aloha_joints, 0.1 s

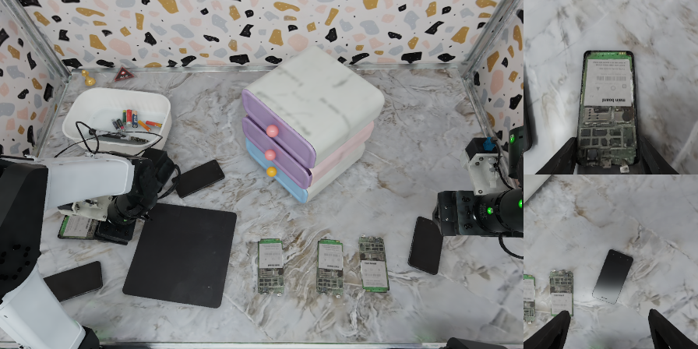R joints -7 66 55 -61 -2 -7, 238 -329 158, 33 -1 -94, 0 -100 1, 72. L joints -14 108 54 -50 -39 -109, 264 346 15, -2 65 -76, 100 0 -2, 57. Camera 7 -5 697, 50 3 -87, 3 -100 -2
[-0.251, 1.889, 0.942, -0.869, -0.681, -1.906, 0.63, -0.128, 1.144, 0.967, -1.066, -0.036, -0.117, 0.81]

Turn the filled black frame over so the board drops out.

[-0.246, 1.857, 0.930, -0.760, -0.700, -1.753, 0.51, -0.128, 1.144, 0.967, -1.066, -0.036, -0.117, 0.80]
